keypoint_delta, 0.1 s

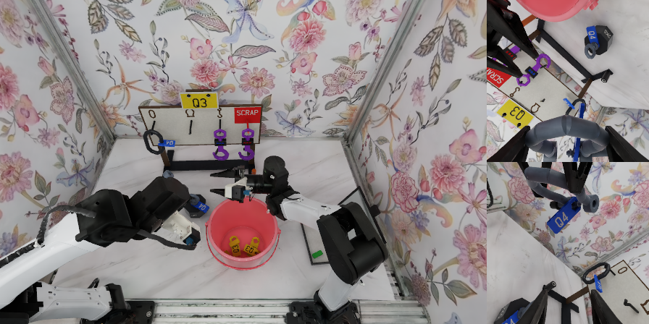R -80 617 433, -100 0 2, 2 -74 67, 43. L -175 563 347, 9 68 73, -72 55 -42, 75. Camera 880, 1 77 64, 100 -1 0

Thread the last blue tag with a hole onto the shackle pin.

R519495490497500534508474510 L500482520536501481461548465
